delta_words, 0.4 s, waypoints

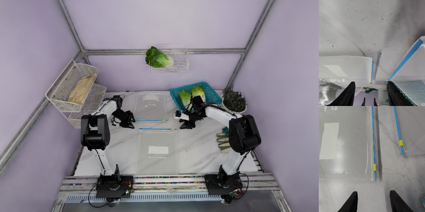R 141 771 489, -61 79 3, 5 -1 100, 46. L -185 782 499, 48 88 0, 1 0 100, 47. Camera 874, -1 76 65, 100 1 0

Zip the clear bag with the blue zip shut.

R right 32 up 68 near 40 tipnear 1 ccw 2 open 1 L left 34 up 76 near 42 tipnear 1 open 1
